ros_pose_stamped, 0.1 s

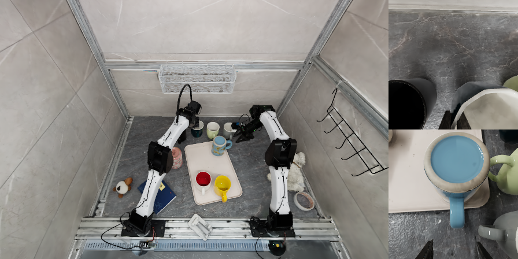R 451 -191 128, -9 59 -80, 99 14 0, 42. L 551 87 135, 52 -2 -85, 1 -100 3, 8. Camera -116 68 891, 64 0 -77, 0 -100 0
right_pose: {position: {x: 0.4505, y: -0.1913, z: 0.1280}, orientation: {x: -0.621, y: -0.717, z: -0.206, w: 0.241}}
right_gripper: {position: 0.0425}
left_pose: {position: {x: 0.5515, y: 0.0865, z: 0.1350}, orientation: {x: 0.963, y: 0.008, z: 0.270, w: 0.015}}
left_gripper: {position: 0.0081}

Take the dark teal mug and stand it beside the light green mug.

right_pose: {position: {x: 0.4532, y: -0.1906, z: 0.1312}, orientation: {x: -0.621, y: -0.717, z: -0.212, w: 0.234}}
right_gripper: {position: 0.0421}
left_pose: {position: {x: 0.5479, y: 0.0862, z: 0.1318}, orientation: {x: 0.965, y: 0.006, z: 0.261, w: 0.013}}
left_gripper: {position: 0.0000}
